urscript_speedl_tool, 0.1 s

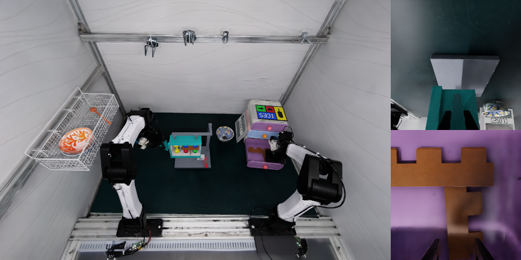R 447 817 469, 2 95 32, 99 1 -10, 36. L -167 721 487, 42 91 -1, -1 2 100, 10. Camera 865, 1 76 64, 100 -1 0

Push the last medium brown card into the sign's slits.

speedl(in_tool([-0.004, 0.001, 0.037, -0.03, -0.11, 0.07]), a=5) # right
rq_move(151) # right
speedl(in_tool([0.000, 0.000, 0.000, 0.00, 0.00, 0.00]), a=5) # left
rq_move(255) # left
